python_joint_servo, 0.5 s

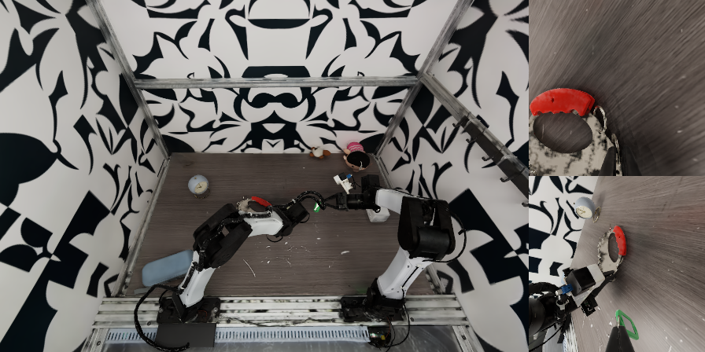R joints -6 106 59 -27 -66 -9, 363 -191 116, 22 90 -38, 37 -43 -82, 1. L joints -53 121 75 -23 -34 -1, 340 9 25, 61 11 -78, -54 -66 -52, 3. Camera -116 62 885, 62 -1 -78, -1 -100 1
right.servo_j([-0.107, 1.854, 1.035, -0.468, -1.153, -0.149])
right.gripper.move(0.001)
left.servo_j([-0.921, 2.117, 1.317, -0.404, -0.585, -0.015])
left.gripper.move(0.003)

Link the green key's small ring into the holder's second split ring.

right.gripper.move(0.000)
left.servo_j([-0.921, 2.117, 1.317, -0.400, -0.584, -0.015])
left.gripper.move(0.000)
